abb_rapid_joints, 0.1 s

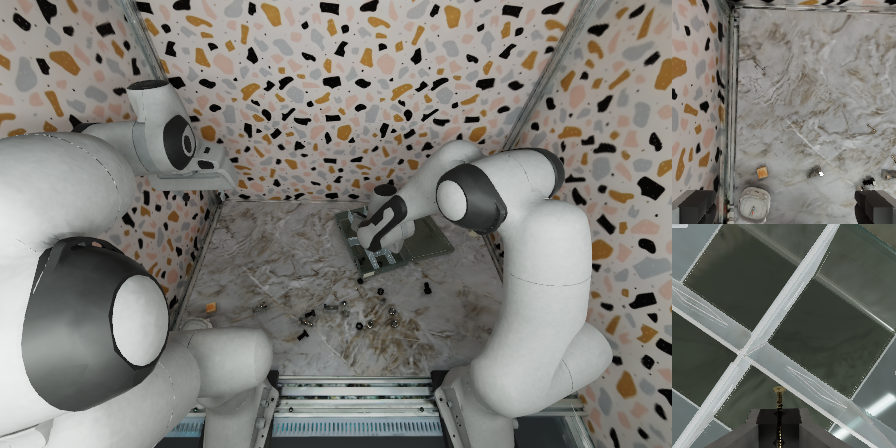R joints 21 34 2 -127 -4 160 107, 495 -91 34, 0 0 -100, -58 -81 0, 2. L joints 5 -27 8 -141 4 114 54, 390 406 383, 0 0 -100, 3 -100 0, 78. Camera -131 68 894, 65 -1 -76, 0 -100 1
T_ROB_R: MoveAbsJ [20.5,33.7,2.1,-126.6,-3.7,160.0,106.6], vmax, fine, tool0;
T_ROB_R: g_MoveTo 2.5;
T_ROB_L: MoveAbsJ [5.2,-27.0,8.4,-141.2,4.1,114.1,54.4], vmax, fine, tool0;
T_ROB_L: g_MoveTo 78.0;

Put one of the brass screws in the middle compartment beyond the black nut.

T_ROB_R: MoveAbsJ [20.7,33.5,2.2,-127.2,-3.3,160.6,106.5], vmax, fine, tool0;
T_ROB_R: g_MoveTo 0.0;
